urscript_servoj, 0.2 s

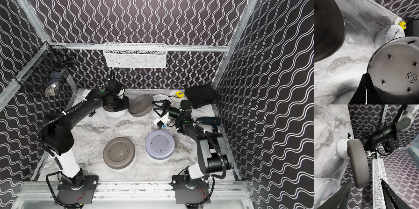R joints 9 84 39 41 -56 -97, 350 -107 239, 42 91 -4, -5 6 100, 64. L joints -28 105 92 -47 12 -37, 394 63 171, 34 -39 -85, 4 -90 43, 2. Camera -153 -94 885, 62 -3 -78, -1 -100 3
servoj([0.1564, 1.4659, 0.6875, 0.7099, -0.9772, -1.7014]) # right
rq_move(80) # right
servoj([-0.4811, 1.8364, 1.6139, -0.8237, 0.2014, -0.6465]) # left
rq_move(249) # left

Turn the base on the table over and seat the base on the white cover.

servoj([0.1731, 1.5378, 0.6884, 0.8076, -0.9554, -1.6903]) # right
servoj([-0.4816, 1.8350, 1.6112, -0.8264, 0.1977, -0.6447]) # left
rq_move(255) # left
